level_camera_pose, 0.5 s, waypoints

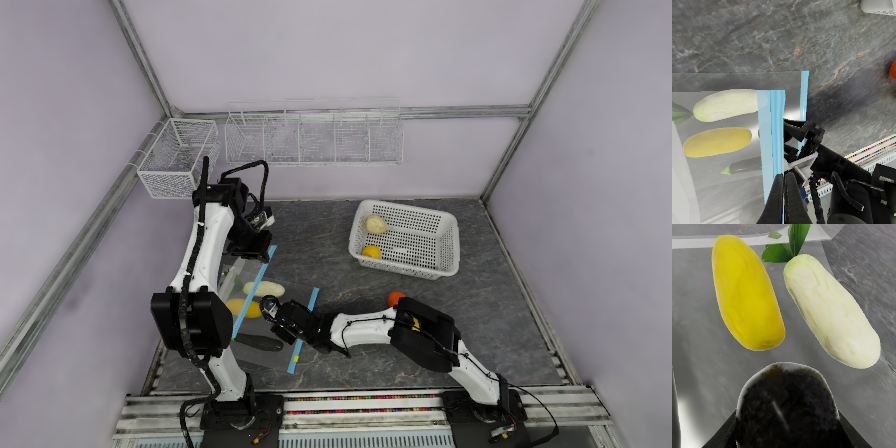R -164 857 355, -60 62 50, 53 -16 83, 58. L -189 657 430, 29 96 3, 93 -27 -24, 3. Camera 886, 0 77 64, 100 0 0
R459714339440562550553484583058 L453664358529596503593473476003

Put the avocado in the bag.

R459714339440562550553484583073 L453664358529596503593473476000
